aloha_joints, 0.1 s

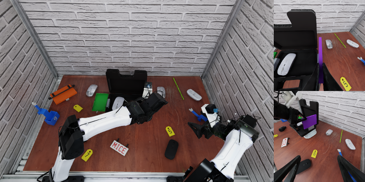R joints -48 64 56 -72 -65 -81, 238 -336 242, 72 55 -42, 61 -79 2, 92. L joints -61 119 107 -33 -44 -35, 368 -109 220, 85 -11 -52, -11 -99 2, 9. Camera -119 -43 881, 63 -1 -77, 0 -100 2
[-1.059, 2.075, 1.871, -0.570, -0.760, -0.619, 0.10, -0.830, 1.110, 0.976, -1.260, -1.137, -1.408, 0.99]

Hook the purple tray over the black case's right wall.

[-1.060, 2.105, 1.872, -0.563, -0.819, -0.644, 0.00, -0.836, 1.118, 0.976, -1.294, -1.156, -1.418, 1.00]
